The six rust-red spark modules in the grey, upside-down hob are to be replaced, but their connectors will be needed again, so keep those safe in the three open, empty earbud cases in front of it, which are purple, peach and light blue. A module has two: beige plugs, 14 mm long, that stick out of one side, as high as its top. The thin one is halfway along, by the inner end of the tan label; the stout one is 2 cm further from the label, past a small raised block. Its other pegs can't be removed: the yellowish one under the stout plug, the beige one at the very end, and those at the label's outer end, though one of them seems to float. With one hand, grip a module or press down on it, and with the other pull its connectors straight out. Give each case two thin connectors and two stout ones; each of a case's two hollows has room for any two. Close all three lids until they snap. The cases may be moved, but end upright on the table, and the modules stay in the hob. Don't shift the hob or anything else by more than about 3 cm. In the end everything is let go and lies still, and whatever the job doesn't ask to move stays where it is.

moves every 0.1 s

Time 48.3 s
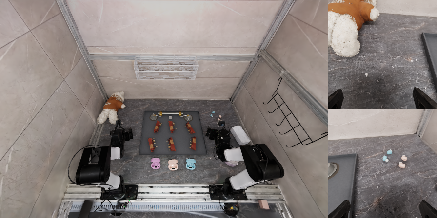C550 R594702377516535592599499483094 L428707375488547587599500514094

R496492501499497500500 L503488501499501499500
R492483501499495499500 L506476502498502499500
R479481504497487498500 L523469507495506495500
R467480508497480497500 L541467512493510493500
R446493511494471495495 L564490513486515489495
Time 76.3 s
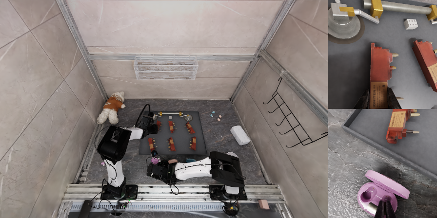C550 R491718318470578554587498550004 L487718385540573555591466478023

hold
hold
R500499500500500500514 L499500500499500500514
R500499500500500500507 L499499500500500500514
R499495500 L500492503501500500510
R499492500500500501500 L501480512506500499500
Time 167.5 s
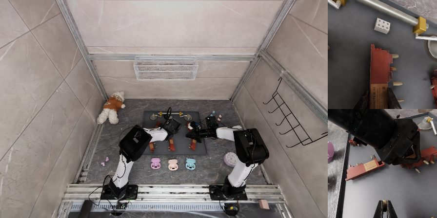C550 R540706362413547511520513597006 L517718385515574566593467516023

R483463422512546507500
R479462429512549501500
R477466451507551495500
R480477474499555490500
R487506480488556483500
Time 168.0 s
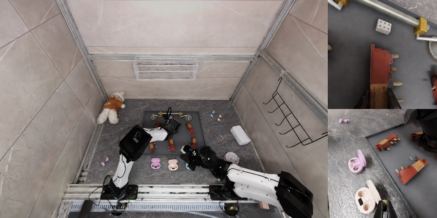C550 R524701322426554541551504586006 L516718385514573566593467516023

R490524477483554477500
R495519486486548479500
R502510502491543485500
R509501513496534494500
R506498510498524498500
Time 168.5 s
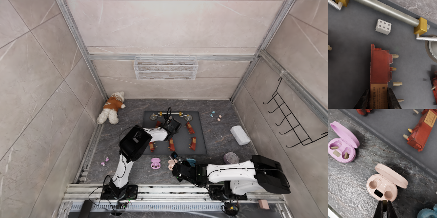C550 R519712313466580549581498559006 L516718385514573566593467516023

R503495508501515501500
R498490508503510504500
R495486509504507506500
R493484509505506506500
R492484509505505506500
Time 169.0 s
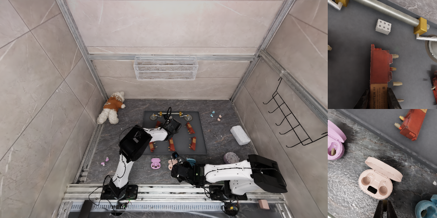C550 R522714312472583549584496553006 L516718385514573566593467516023

R492484509505505506500
R492485508505504506500
R494489506504503505500
R496493503502501504500
R496494502501500503500
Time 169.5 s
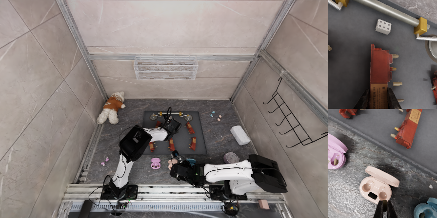C550 R520711314472579554587497550006 L516718385514574566593467516023

R497495500
R498497500
hold
hold
hold
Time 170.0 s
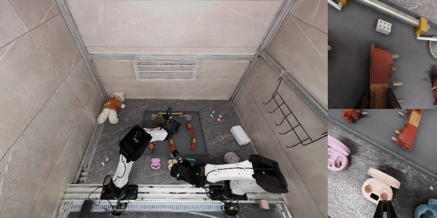C550 R520710315470579554587499550006 L516718385514574566593468516023

hold
R499505499
R499510499
R499518499
R500527498
R504531498499500496500
R507530497499500496500
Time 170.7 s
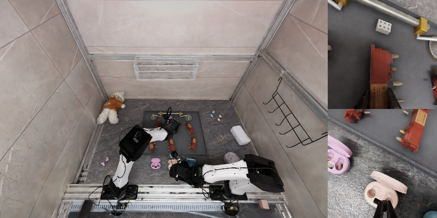C550 R518714315468578554587500550006 L516718385514574566593468516023

R506521498499500497500
R506516498
R506514498499500497500
R508515497499500496500
R509516497499500495500
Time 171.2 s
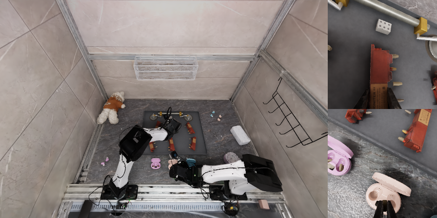C550 R517714315467577555586502550006 L516718385514574566593468516023

R510516497499500495500
R509514498499500495500
R506508499
R502502499
hold
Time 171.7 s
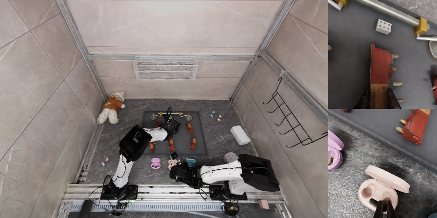C550 R519718314470579554586499550006 L516718385514574566593468516023

hold
hold
hold
R501500500500500500514
R501499500500500500506
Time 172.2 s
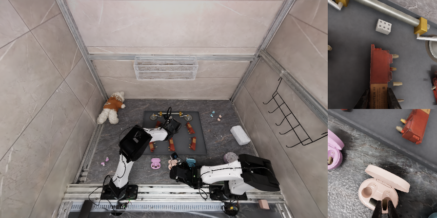C550 R519718314470579554587499550009 L516718385514574566593468516023

R499496500
R498491500500500502500
R495477501501500504500
R491462502501500506500
R500460509502496506500
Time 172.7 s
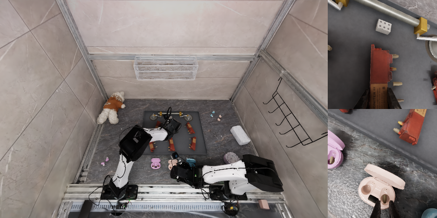C550 R519714314469578554586500550012 L516718385514574566593468516023

R510464516502491505500
R528476532503482502500
R540485544503475499500
R538495554503466500500
R525497556504457503500
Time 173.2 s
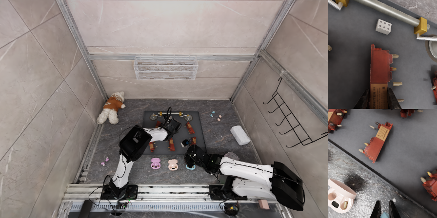C550 R536708333462577551581502558012 L516718385514574566593468516023

R511496560505450506505
R500492560507445509505
R485483566509443514506
R478476572512443517500
R472480569511445516505
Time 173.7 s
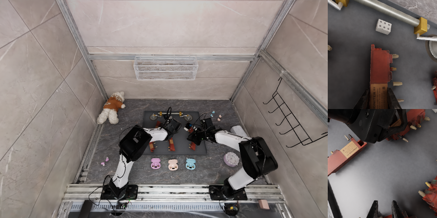C550 R543710365440575526546506589019 L516718385514574566593468516023

R471488563508448515500
R467495549505453513500
R466499538502457512500
R469502520499465510500
R471503509497470510500
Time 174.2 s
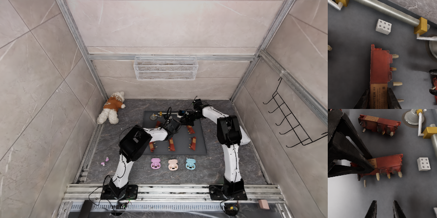C550 R531712393428569500498498600022 L516718385514574566593468516023

R478503492495479508500
R480502485494485507500
R487499481493491506500
R491495487495494507500
R494494492496497507500
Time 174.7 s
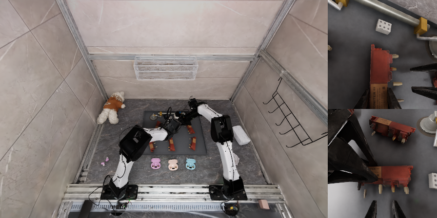C550 R527715392428568488484500599022 L516718385514574566593468516023

R496494494497498507500
R496494495497498506500
R496495495497498506500
R497495495497498506500
R497496497497499505500
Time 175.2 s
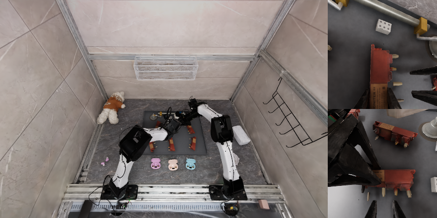C550 R526713390425565486483501598022 L516718385514574566593468516023

R498498499498499503500
hold
hold
hold
hold
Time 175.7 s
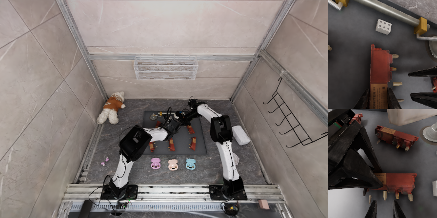C550 R525713390424563484482502598022 L516718385514574566593468516023

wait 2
R499498500
R497496499501501499500
R493499499
R491501499501503499500
R489504497
R489505496
R492503500
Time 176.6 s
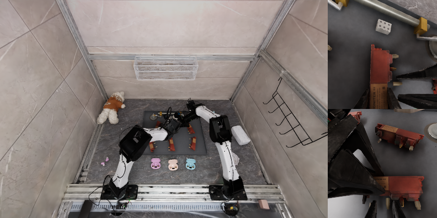C550 R522716389424563484482504598022 L516718385514574566593468516023

R496504503503502500500
R499503503
R499500502
R500498502
R500498501
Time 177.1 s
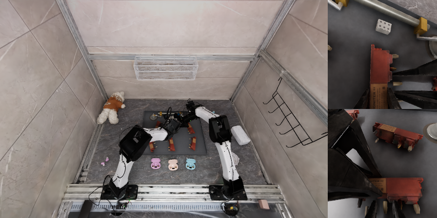C550 R521718389423563485483502598022 L516718385514574566593468516023

hold
hold
R500498500
R500496501
R500494501
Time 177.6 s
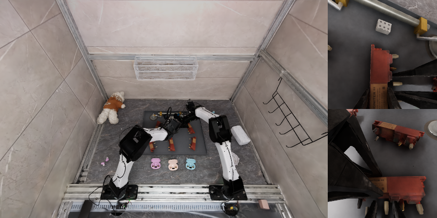C550 R522719389423563485484504599022 L516718385514574566593468516023

R500494501
R500494501
R499493501
R499494501
R499496500
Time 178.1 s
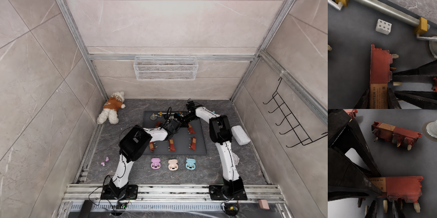C550 R522718389424563487484502599022 L516718385514574566593468516023

hold
hold
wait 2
R500501500500500500495
R500501500500500500495
R500501500500500500490
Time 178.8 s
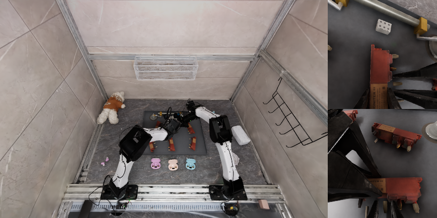C550 R521717389424563487484502599016 L516718385514574566593468516023

R500501500500500500492
R499501500500500500493
R499501500500500500495
R504500500499500500495
R508498501
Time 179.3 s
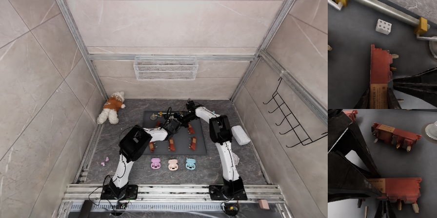C550 R521717389424563487484501599004 L516718385514574566593468516023

R515496502
R522494503
R527492503499499499505
R532490504
R534478504 L497499501
